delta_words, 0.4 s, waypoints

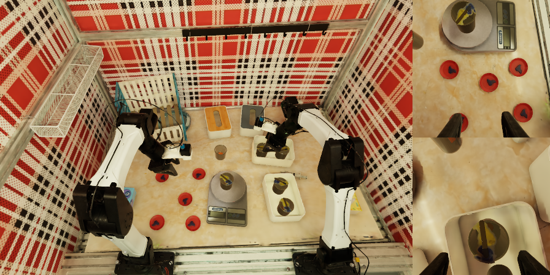R 244 784 579, -45 89 10, 35 7 93, 71. L -128 669 396, 49 87 -7, -11 -1 -99, 40. Camera 885, -2 79 62, 100 3 0

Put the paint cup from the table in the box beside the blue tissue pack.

R right 27 up 30 near 38 tipaway 4 cw 16 tipright 1 open 1 L right 0 ccw 1
